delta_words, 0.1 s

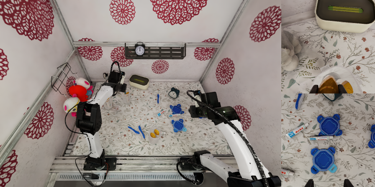R 322 616 378, -4 82 57, 100 0 8, 32. L -138 694 648, 21 71 67, 95 0 -30, 22. Camera 879, 0 77 64, 100 0 0

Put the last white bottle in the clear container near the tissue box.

R right 0 L right 1 down 20 away 5 tipaway 3 tipleft 1 close 4
